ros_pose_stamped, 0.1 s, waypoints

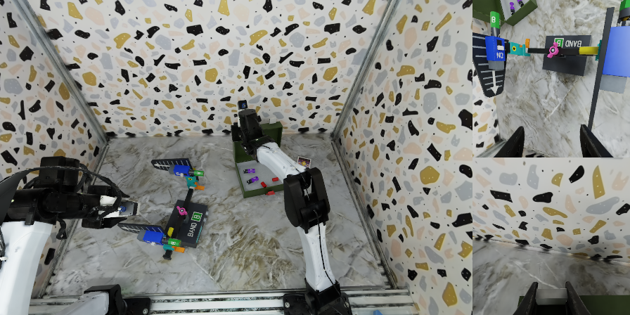R 607 -90 218, 89 18 -42, 20 -98 0, 28. L 209 249 288, 41 -39 -82, -88 7 -47, 53. Camera -119 -55 884, 64 -2 -77, -3 -100 0
right_pose: {position: {x: 0.6071, y: -0.0896, z: 0.2183}, orientation: {x: -0.838, y: -0.085, z: -0.535, w: 0.055}}
right_gripper: {position: 0.0280}
left_pose: {position: {x: 0.2086, y: 0.2489, z: 0.2878}, orientation: {x: -0.615, y: 0.731, z: -0.295, w: 0.032}}
left_gripper: {position: 0.0528}

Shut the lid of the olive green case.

right_pose: {position: {x: 0.5555, y: -0.0995, z: 0.2225}, orientation: {x: -0.866, y: -0.086, z: -0.491, w: 0.046}}
right_gripper: {position: 0.0245}
left_pose: {position: {x: 0.2086, y: 0.2485, z: 0.2879}, orientation: {x: -0.614, y: 0.730, z: -0.299, w: 0.034}}
left_gripper: {position: 0.0526}
